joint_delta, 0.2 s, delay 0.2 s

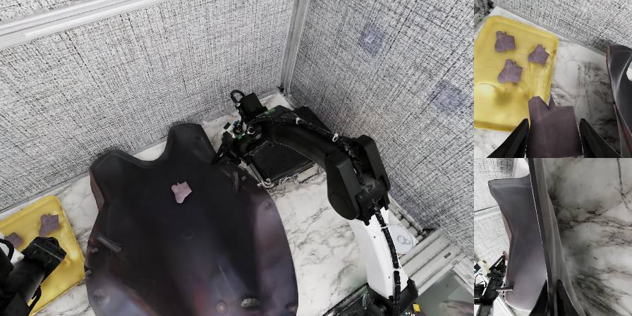R joints 4 136 111 -44 -53 43, 515 -141 111, 18 80 -57, -39 -47 -79, 8. L joints 0 99 74 -20 -2 -23, 477 304 170, 69 3 -72, 29 -93 24, 52. Camera 152 -2 752, 46 -27 -85, -51 -86 -1

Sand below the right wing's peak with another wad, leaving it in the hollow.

R500500500500500500494 L370412577387456324459
